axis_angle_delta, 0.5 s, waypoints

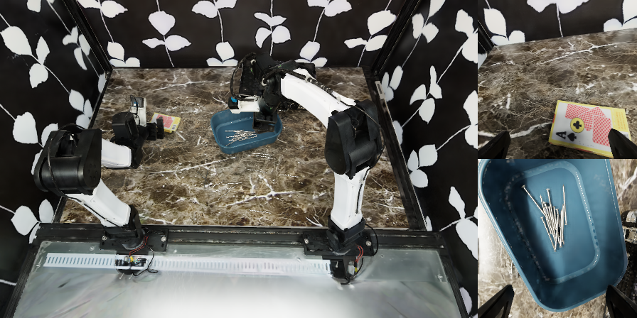R 368 -71 129, 20 22 -96, 98 -4 19, 85. L 403 324 80, 92 4 -40, -1 -99 -12, 95. Camera -193 -35 842, 50 3 -87, 3 -100 -2

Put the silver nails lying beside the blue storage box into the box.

right position: -9.5 -3.3 -5.8; rotation: 0.58 0.61 -0.54 17.1; gripper: 8.6
left position: 0.0 0.0 0.0; rotation: -0.10 -0.96 -0.25 0.1
